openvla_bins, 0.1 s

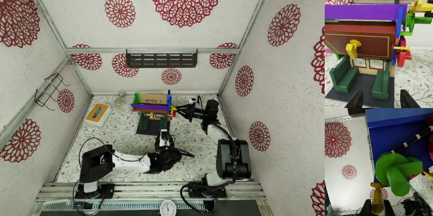R 91 8 779, -96 -21 21, -1 74 67, 13. L 8 147 778, -4 -71 70, 100 -4 2, 45. Camera 879, 0 -64 -77

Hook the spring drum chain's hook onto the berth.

128 129 129 138 129 127 30 128 128 128 128 128 128 123
